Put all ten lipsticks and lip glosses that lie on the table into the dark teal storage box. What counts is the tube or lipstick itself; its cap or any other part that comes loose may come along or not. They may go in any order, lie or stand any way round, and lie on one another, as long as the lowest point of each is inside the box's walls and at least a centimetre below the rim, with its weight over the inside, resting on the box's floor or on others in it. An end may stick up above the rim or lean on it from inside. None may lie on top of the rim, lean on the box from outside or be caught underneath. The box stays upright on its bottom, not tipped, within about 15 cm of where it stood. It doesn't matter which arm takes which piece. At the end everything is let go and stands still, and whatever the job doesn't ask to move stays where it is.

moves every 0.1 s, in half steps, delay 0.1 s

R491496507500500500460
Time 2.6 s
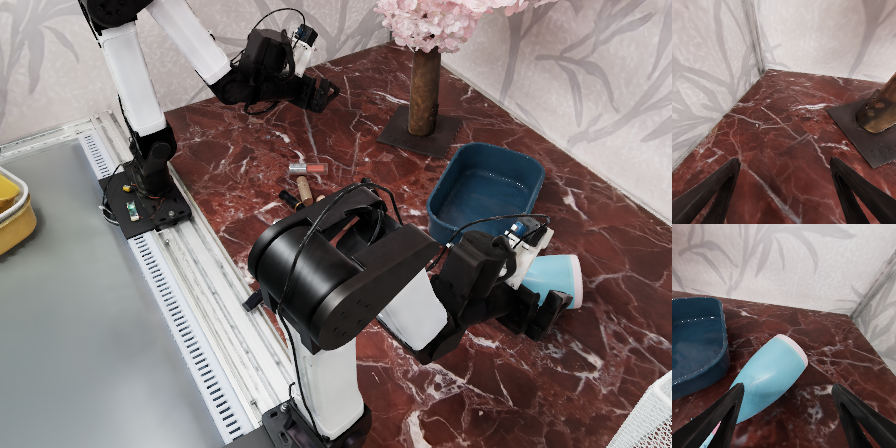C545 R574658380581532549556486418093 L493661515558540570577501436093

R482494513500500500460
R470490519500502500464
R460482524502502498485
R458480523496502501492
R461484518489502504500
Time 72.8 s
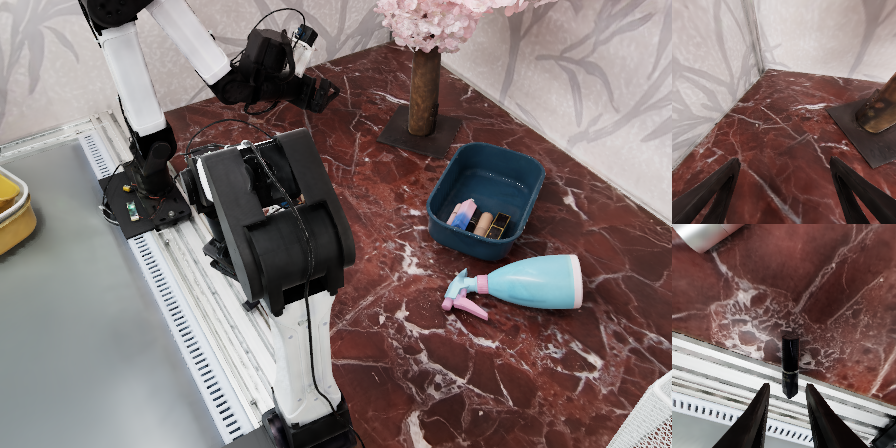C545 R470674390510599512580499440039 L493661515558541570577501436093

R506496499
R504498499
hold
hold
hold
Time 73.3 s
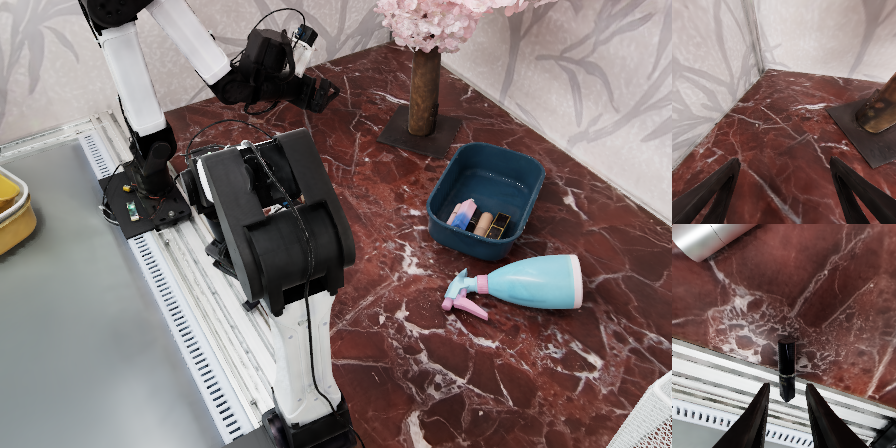C545 R471674390512599512579498439039 L493661515558541570577501436093

R498496500
R498496500
R498496500
R498496500
R498496502
R498496502
R498498502
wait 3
R501518504
R504534511
R506544511
R506546511
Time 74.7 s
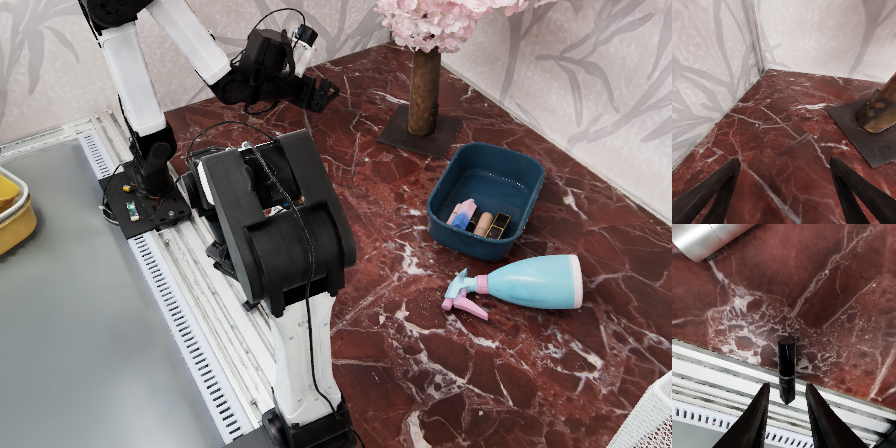C545 R471676390511598514579500439039 L493661515558541570577501436093

R505544509
R507538507
R505534507
R505532505
R506534503496498499490
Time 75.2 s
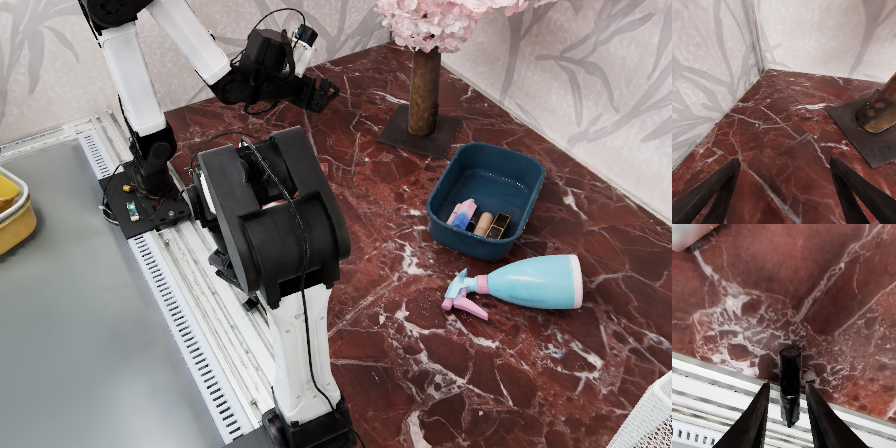C545 R471681391511598514579500439038 L493661515558541570577501436093

R506534501494498499490
R508530501494498499480
R508524501494500499485
R506492503496500499476
R508460501494500499481
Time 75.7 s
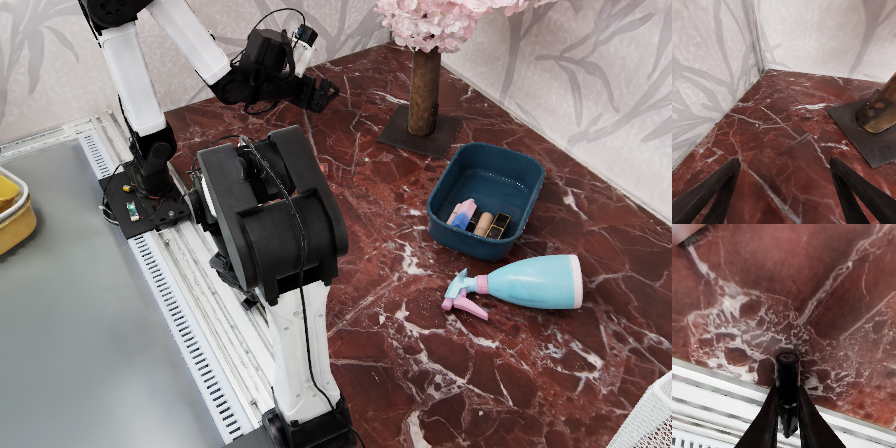C545 R471682391511598515580500440019 L493661515558541570577501436093

R526444512496496499481
R546432528498492500481
R550446527498488500490
R542468517496484497490
R525482508494482499490
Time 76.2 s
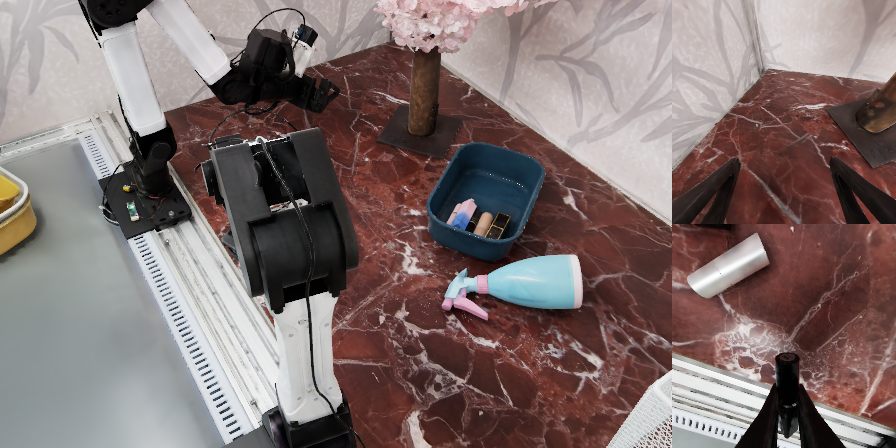C545 R478673395512598516581500441019 L493661515558541570577501436093

R517486507496484499490
R516484513498488502490
R515482517502488502490
R513480518502490502490
R513480518502490502490
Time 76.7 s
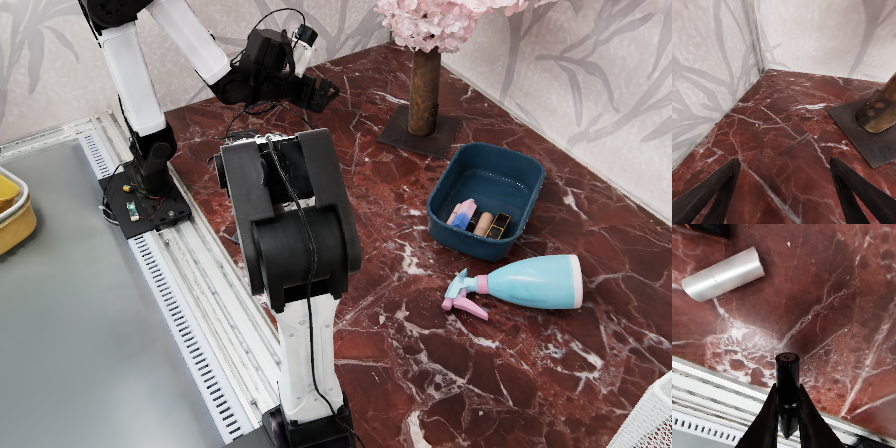C545 R482672396512598514585497448019 L493661515558541570577501436093

R508482515502492502490
R504486513502494502490
R500488510
R500488510
R500488510
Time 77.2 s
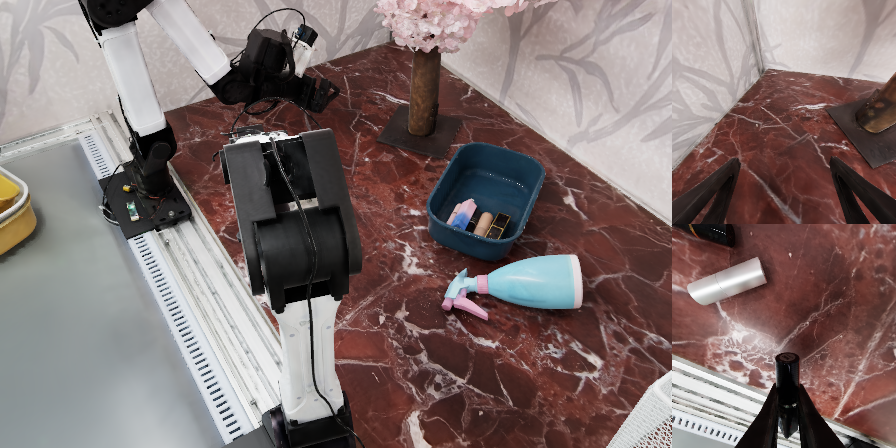C545 R482671396512598514587497450019 L493661515558541570577501436093

R500488510
R500490510
R499494506
hold
hold
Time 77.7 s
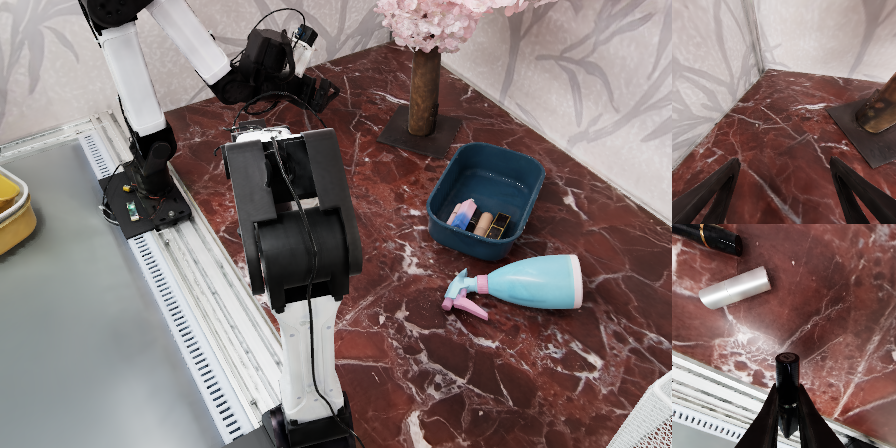C545 R482670398511598515587498451019 L493661515558541570577501436093

hold
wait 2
R517494509502496500490
R534490518502492498490
R554484529503482496490
R563480537503472496490
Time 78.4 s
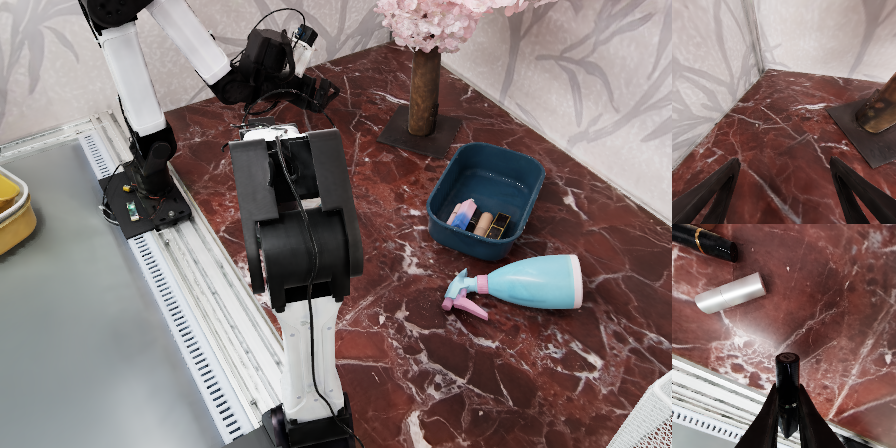C545 R487669399511598515588498452019 L493661515558541570577501436093

R568480542503464494490
R568484540501458494490
R566490539499456494490
R564496539497454493490
R563504539497454493490
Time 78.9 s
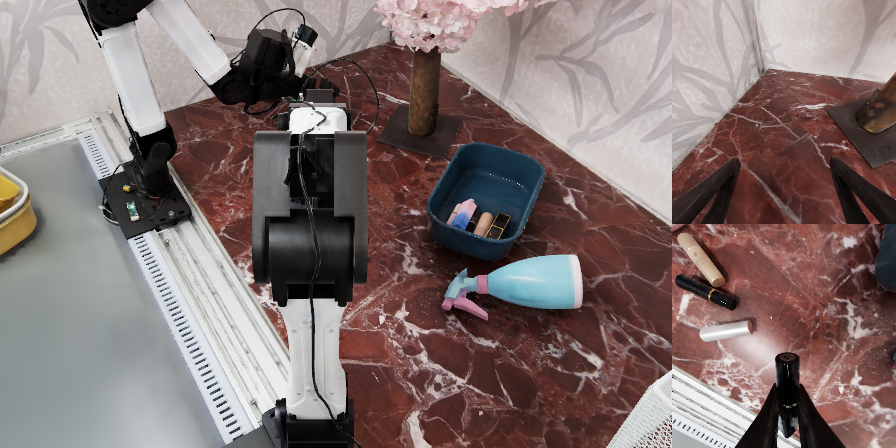C545 R505661409510597523596497471019 L493661515558541570577501436093

R563506537495454491490
R563506539497454491490
R564506543497454491490
R563508545497456493490
R563510545497456493490
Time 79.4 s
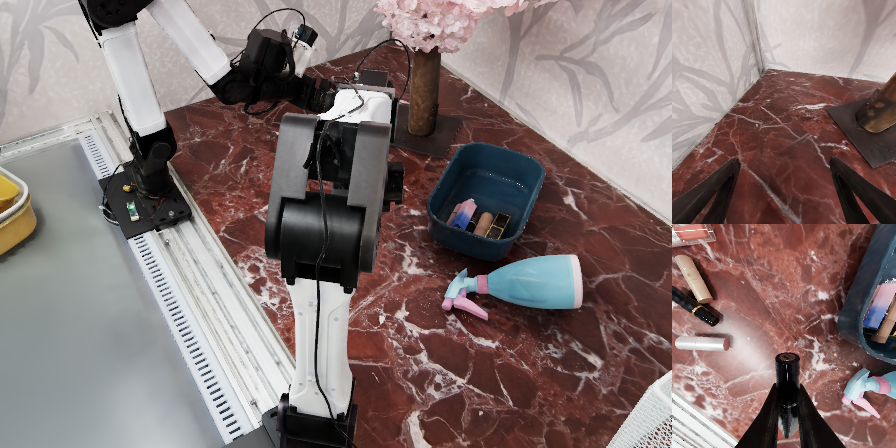C545 R520658417511596526599491493019 L493661515558541570577501436093

R564512543497456493490
R562514541497456493490
R562516543497456493490
R562518543499456494490
R562522543499456494490
